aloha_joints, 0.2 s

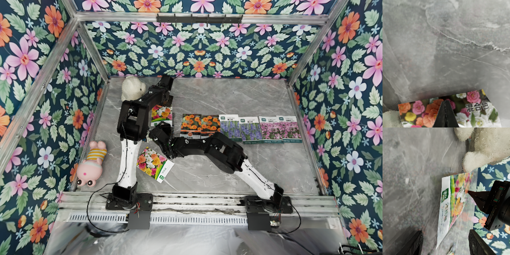R joints 64 143 99 6 40 -56, 368 190 36, 84 25 -48, 49 1 87, 56. L joints -15 136 105 -34 -15 0, 544 208 23, 46 16 -87, -14 -96 -25, 0. Camera -150 37 948, 50 0 -87, 2 -100 0
[-0.266, 2.373, 1.831, -0.587, -0.267, -0.004, 0.00, 1.116, 2.491, 1.721, 0.111, 0.706, -0.982, 0.60]

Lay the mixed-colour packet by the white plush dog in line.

[-0.272, 2.394, 1.791, -0.535, -0.270, -0.013, 0.00, 1.115, 2.508, 1.742, 0.119, 0.719, -0.968, 0.61]
